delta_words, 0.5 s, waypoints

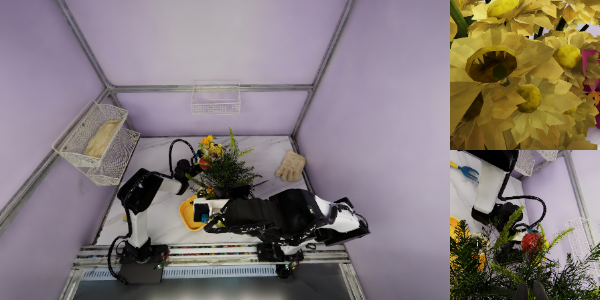R -21 443 218, -62 42 66, 13 -77 62, 4. L -57 723 547, 78 -1 62, 62 2 -78, 66. Camera 899, 0 77 64, 100 0 0

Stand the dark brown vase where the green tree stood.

R right 1 down 1 away 1 tipaway 0 close 4 L right 1 down 16 near 6 tipnear 2 close 4
